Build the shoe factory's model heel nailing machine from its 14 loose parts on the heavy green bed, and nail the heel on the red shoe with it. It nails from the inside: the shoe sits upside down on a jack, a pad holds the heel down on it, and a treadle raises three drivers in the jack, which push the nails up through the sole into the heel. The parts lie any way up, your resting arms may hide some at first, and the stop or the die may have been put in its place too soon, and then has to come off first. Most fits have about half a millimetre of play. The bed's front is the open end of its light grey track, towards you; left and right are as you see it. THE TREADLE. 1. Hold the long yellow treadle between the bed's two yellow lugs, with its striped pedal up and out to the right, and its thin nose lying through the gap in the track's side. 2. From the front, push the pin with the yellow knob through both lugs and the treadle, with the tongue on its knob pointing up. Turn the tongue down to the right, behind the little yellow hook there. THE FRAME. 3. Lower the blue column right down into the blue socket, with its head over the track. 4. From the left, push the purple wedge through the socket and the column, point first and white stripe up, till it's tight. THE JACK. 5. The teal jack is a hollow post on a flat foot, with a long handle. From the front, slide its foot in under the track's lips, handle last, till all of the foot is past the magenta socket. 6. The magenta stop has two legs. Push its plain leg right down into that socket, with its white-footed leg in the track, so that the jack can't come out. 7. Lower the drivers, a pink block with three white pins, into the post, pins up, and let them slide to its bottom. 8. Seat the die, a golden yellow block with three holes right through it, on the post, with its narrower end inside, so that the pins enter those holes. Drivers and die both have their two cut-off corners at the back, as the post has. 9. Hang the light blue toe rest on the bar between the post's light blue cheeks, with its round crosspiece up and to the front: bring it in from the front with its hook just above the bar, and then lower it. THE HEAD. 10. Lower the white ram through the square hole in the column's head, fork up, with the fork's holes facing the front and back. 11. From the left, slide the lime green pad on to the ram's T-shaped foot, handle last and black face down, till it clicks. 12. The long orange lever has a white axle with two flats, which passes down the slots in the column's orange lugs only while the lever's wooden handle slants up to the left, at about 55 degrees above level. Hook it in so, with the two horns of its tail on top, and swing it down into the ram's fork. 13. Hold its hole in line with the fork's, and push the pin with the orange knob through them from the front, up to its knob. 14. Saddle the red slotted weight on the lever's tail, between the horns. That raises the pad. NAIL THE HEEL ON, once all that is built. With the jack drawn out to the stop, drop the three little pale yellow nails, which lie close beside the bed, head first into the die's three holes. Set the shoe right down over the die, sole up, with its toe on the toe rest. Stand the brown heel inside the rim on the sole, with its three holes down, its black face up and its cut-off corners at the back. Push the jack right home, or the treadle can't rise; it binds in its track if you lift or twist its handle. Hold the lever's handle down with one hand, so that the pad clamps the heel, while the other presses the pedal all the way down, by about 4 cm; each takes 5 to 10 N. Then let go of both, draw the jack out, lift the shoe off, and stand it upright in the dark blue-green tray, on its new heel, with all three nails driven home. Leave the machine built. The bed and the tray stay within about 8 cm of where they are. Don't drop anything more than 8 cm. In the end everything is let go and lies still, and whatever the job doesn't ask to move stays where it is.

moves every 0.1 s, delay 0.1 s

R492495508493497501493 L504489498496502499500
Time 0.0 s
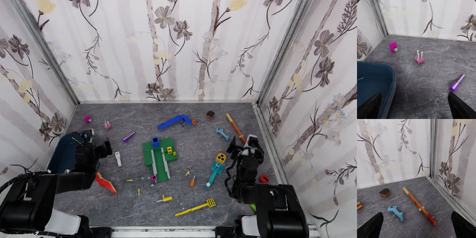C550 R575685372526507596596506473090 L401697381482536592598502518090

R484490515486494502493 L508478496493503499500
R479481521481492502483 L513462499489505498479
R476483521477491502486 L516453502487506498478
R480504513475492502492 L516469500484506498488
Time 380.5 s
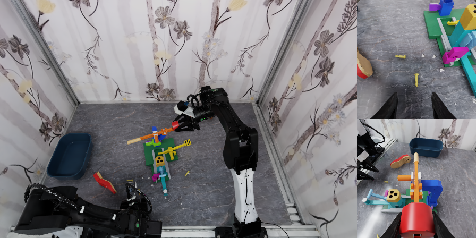C550 R497671382412544480477498597036 L454712320488559580599502514043

R498499498
R497499499
R497499499
R498499500
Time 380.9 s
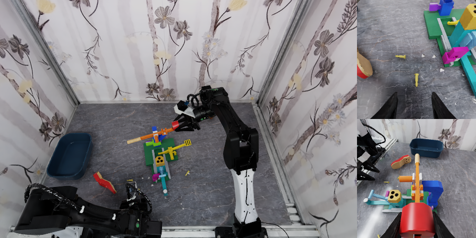C550 R497670382412544480477498597036 L454712320488559580599502514043

hold
hold
hold
hold
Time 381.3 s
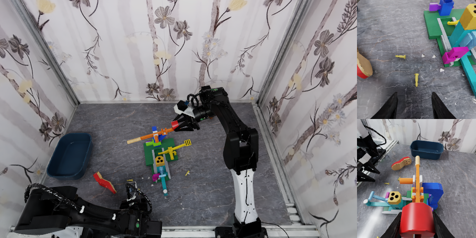C550 R496670381412543480476497597036 L454712320488559580599502514043

R500502501
R500502501
R500502501
R500502501
R500502501
R500502501
R500502501
R500503502499501501490
R500503502498502502490
R501504502498502502490
R501504502
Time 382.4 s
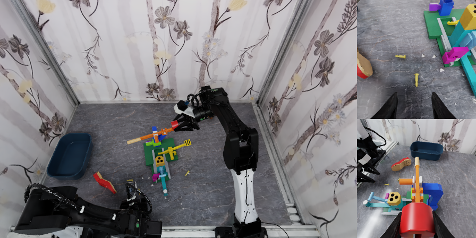C550 R496670381411541479477498597036 L454712320488559580599502514043

hold
R501500501
R501501501
R501502500
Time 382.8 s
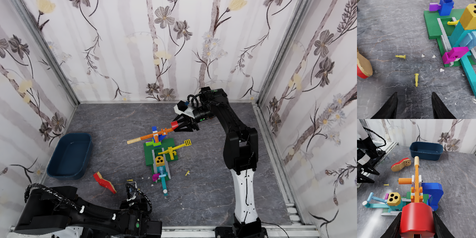C550 R496671382411541480477498597036 L454712320488559580599502514043

hold
R501500500
R501499500
R501499500
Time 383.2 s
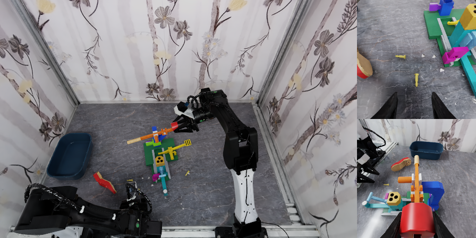C550 R496672382411540479477499597036 L454712320488559580599502514043

hold
R501497500
R501497500
R501497499
R501497499
R501497499
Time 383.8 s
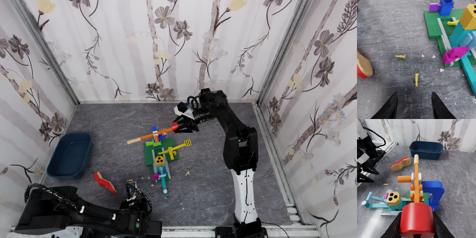C550 R496673382411540479477499597036 L454712320488559580599502514043

R501496500
R501496500
R501497500
hold
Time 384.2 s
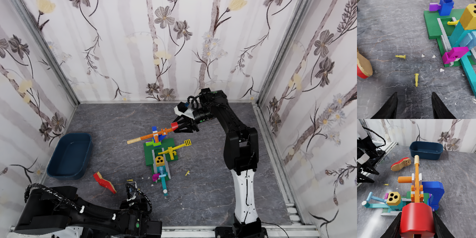C550 R496672382411540480477499597036 L454712320488559580599502514043

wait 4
R500502500
R500504500
R500506500499499499490
R500508500
R500509500
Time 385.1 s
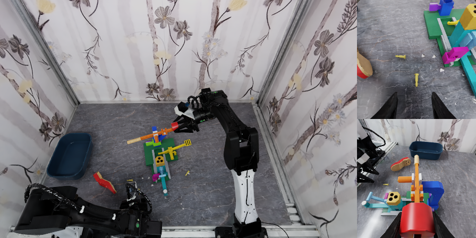C550 R496672382411540480477498597036 L454712320488559580599502514043

R500511501499499498490
R501514501
R501517501
R501518501
R501520501
R501520502
R502520502500500499490
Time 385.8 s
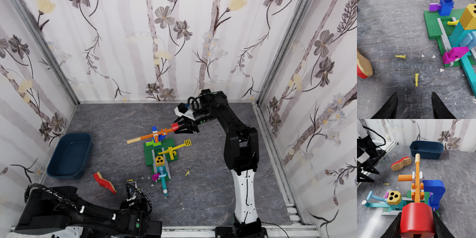C550 R496674381411540480477499597036 L454712320488559580599502514043

R501521502499499503490
R500520502498499508490
R498515501498499510490
R497517501497499512490
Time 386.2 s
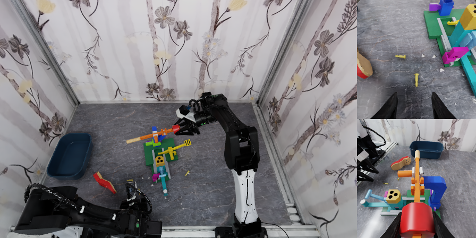C550 R497677381409537479478499597036 L454712320488559580599502514043

R497518501496499513490
R497519501496498512490
R497523501494498513490
R497526500493498513490
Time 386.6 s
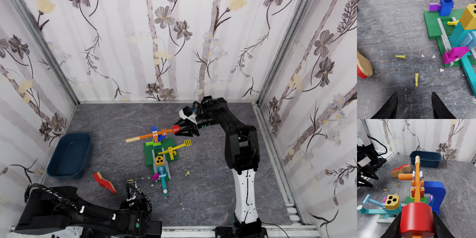C550 R496677381405524479477496597036 L454712320488559580599502514043

R498525500493499511490
R498521499494499507490
R498517498495499503490
R498515498496499501490
